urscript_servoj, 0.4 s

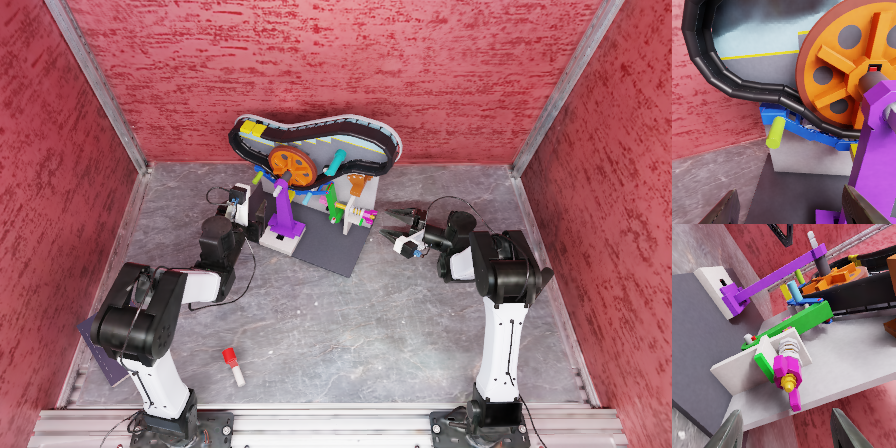R joints 2 132 59 73 -66 -62, 465 -140 108, 38 92 -1, 42 -16 89, 55. L joints -12 103 42 54 0 4, 479 201 167, 97 -22 -12, -23 -97 -8, 64. Camera -132 21 962, 57 -3 -82, -1 -100 3
servoj([0.0267, 2.3002, 1.0342, 1.2744, -1.1517, -1.0877]) # right
rq_move(102) # right
servoj([-0.2011, 1.8003, 0.7298, 0.9438, -0.0002, 0.0769]) # left
rq_move(76) # left

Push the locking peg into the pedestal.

rq_move(104) # right
servoj([-0.0887, 1.7588, 0.9564, 0.3281, -0.0109, 0.3104]) # left
rq_move(73) # left
